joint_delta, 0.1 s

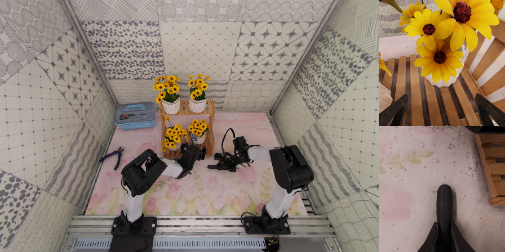R joints 15 105 51 -23 -40 -71, 288 -122 18, 0 67 -74, 100 -1 -1, 20. L joints -46 112 49 36 -28 -12, 393 16 79, 88 -24 -41, -26 -97 1, 94. Camera -108 57 884, 63 -1 -78, 0 -100 0

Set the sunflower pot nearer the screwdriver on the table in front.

R492405481469498554480 L529554577476534520500
